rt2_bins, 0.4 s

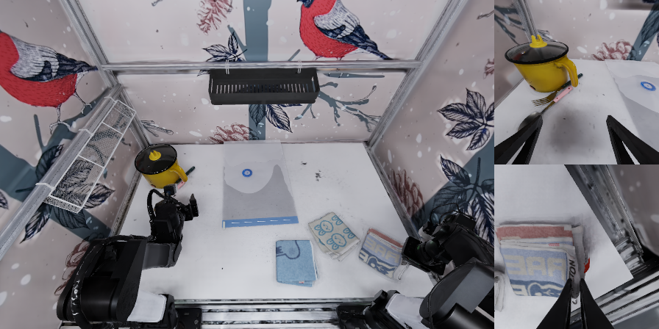R 154 -463 55, 12 -9 -99, -61 -80 0, 10. L 369 314 100, 94 11 -33, 12 -99 1, 91. Camera -51 63 796, 64 0 -77, -1 -100 -1

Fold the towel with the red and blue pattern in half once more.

0 128 128 128 128 128 128 255 128 128 128 128 128 128 0
